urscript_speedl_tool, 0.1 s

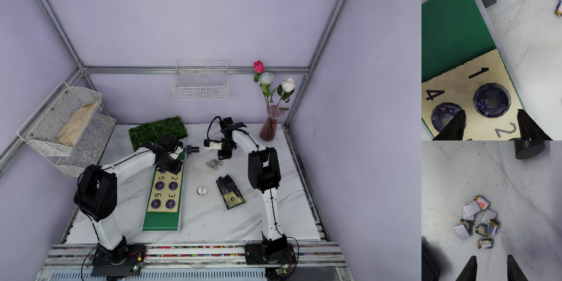R 56 833 579, -29 95 8, 16 -4 99, 33. L -181 813 493, 13 95 29, 90 1 -44, 58. Camera 897, 0 77 63, 100 0 0

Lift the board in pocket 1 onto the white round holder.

speedl(in_tool([-0.012, 0.002, 0.039, 0.04, -0.02, -0.09]), a=5) # right
rq_move(165) # right
speedl(in_tool([-0.006, 0.000, 0.015, 0.00, 0.00, 0.00]), a=5) # left
rq_move(99) # left
